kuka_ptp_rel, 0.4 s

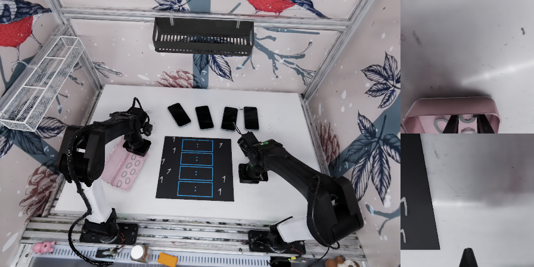R joints 25 83 52 -58 1 24, 207 -208 66, -1 0 -100, 2 -100 0, 0. L joints -8 109 68 -48 1 9, 329 255 16, 0 0 -100, -29 -96 0, 19. Camera -113 -13 872, 55 1 -83, 5 -100 2

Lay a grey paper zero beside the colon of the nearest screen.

R: PTP_REL {A1 0.00, A2 0.00, A3 0.00, A4 0.00, A5 0.00, A6 0.07}
L: PTP_REL {A1 -0.33, A2 -2.62, A3 4.92, A4 -7.61, A5 -0.11, A6 -0.34}
L: GRIP(15.7)
